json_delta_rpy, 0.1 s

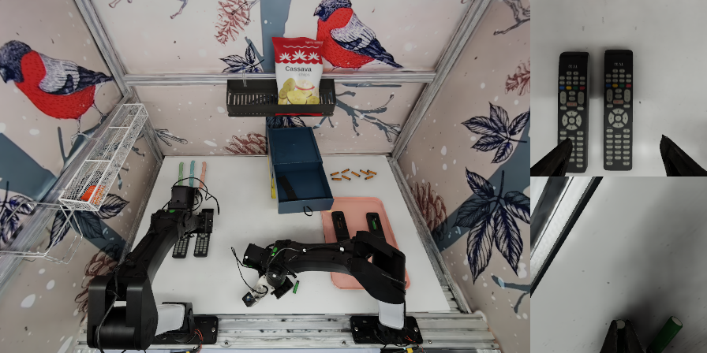R 120 32 13, -5 7 -100, 80 60 0, 9. L 309 297 109, 45 0 -89, 0 -100 0, 80. Camera -116 53 880, 64 1 -77, 0 -100 -1

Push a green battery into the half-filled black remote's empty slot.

{"right": {"position": {"x": 0.2, "y": 1.0, "z": 8.4}, "rotation": {"roll": 0.4, "pitch": -0.1, "yaw": -0.5}, "grip": 0.00}}
